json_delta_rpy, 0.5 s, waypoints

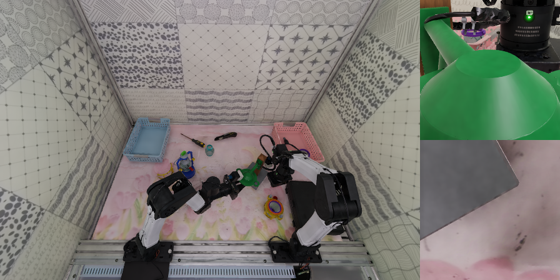R 290 -275 42, -1 -1 -100, 31 -95 0, 22. L 267 -110 117, 38 -92 -5, -92 -39 -1, 23. Camera -112 59 886, 63 0 -77, 1 -100 1

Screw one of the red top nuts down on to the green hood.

{"right": {"position": {"x": -0.5, "y": 0.0, "z": 2.5}, "rotation": {"roll": 0.0, "pitch": 0.0, "yaw": -0.1}, "grip": 0.17}, "left": {"position": {"x": -0.9, "y": 0.2, "z": -11.9}, "rotation": {"roll": 1.8, "pitch": 1.2, "yaw": 0.0}, "grip": 0.18}}
